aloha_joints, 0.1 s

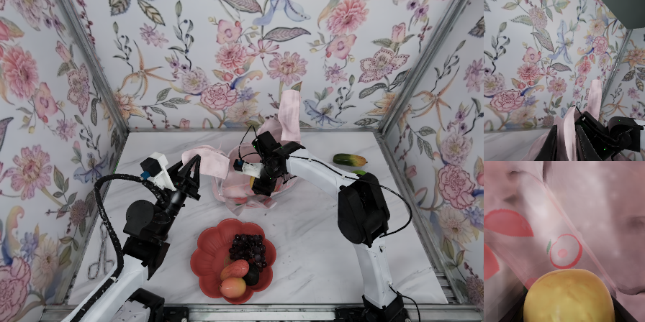R joints 35 125 106 -50 -2 -40, 412 -5 79, 25 24 -94, 94 -28 18, 69. L joints -21 48 26 41 5 -22, 296 178 351, 86 -41 31, -51 -80 33, 18. Camera -135 59 868, 64 0 -77, 0 -100 0
[-0.364, 0.845, 0.457, 0.711, 0.085, -0.385, 0.19, 0.611, 2.187, 1.853, -0.871, -0.035, -0.705, 0.73]

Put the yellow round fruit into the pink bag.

[-0.365, 0.845, 0.457, 0.710, 0.086, -0.382, 0.00, 0.594, 2.210, 1.858, -0.852, -0.044, -0.720, 0.65]
